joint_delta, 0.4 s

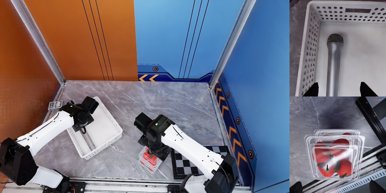R joints 50 78 73 -83 -1 85, 148 -133 176, 4 4 -100, -58 -81 -5, 93. L joints -24 85 67 -60 -30 -65, 303 261 150, 38 38 -84, 69 -73 -2, 58. Camera -141 -108 920, 64 3 -77, 3 -100 -1

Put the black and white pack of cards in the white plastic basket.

R494336412493499494501 L550563591442439450499
